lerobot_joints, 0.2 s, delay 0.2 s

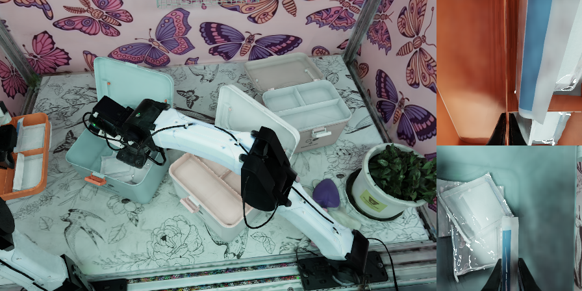R joints 59 142 138 -61 15 -9, 329 171 108, 41 23 -88, 85 -45 28, 14. L joints 25 95 94 -90 -1 17, 260 429 196, -1 0 -100, 14 -99 0, 2. Camera -128 5 782, 55 -6 -83, -10 -99 0
{"right_j1.pos": 59.3, "right_j2.pos": 142.0, "right_j3.pos": 137.7, "right_j4.pos": -61.0, "right_j5.pos": 14.8, "right_j6.pos": -8.9, "right_grip.pos": 16, "left_j1.pos": 25.1, "left_j2.pos": 95.1, "left_j3.pos": 94.4, "left_j4.pos": -89.7, "left_j5.pos": -1.0, "left_j6.pos": 16.8, "left_grip.pos": 3}

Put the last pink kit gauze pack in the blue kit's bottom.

{"right_j1.pos": 62.5, "right_j2.pos": 141.5, "right_j3.pos": 135.0, "right_j4.pos": -58.8, "right_j5.pos": 15.5, "right_j6.pos": -5.9, "right_grip.pos": 0, "left_j1.pos": 25.1, "left_j2.pos": 95.1, "left_j3.pos": 94.4, "left_j4.pos": -89.7, "left_j5.pos": -1.0, "left_j6.pos": 16.8, "left_grip.pos": 0}
